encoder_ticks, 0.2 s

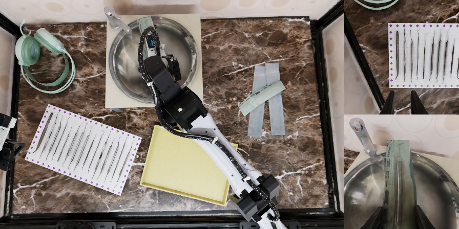R joints 39 137 133 -34 18 14, 539 58 201, 77 23 -60, 28 -96 -1, 42. L joints 39 96 79 -64 16 58, 292 482 151, 30 -12 -95, -34 -94 1, 20. Camera 282 2 885, 13 1 -99, -1 -100 -2
2489,3612,3560,1663,2250,2208,42,2495,3140,2948,1325,2235,2705,20

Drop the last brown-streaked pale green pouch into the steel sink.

2499,3635,3558,1673,2266,2209,28,2495,3140,2948,1325,2235,2705,21
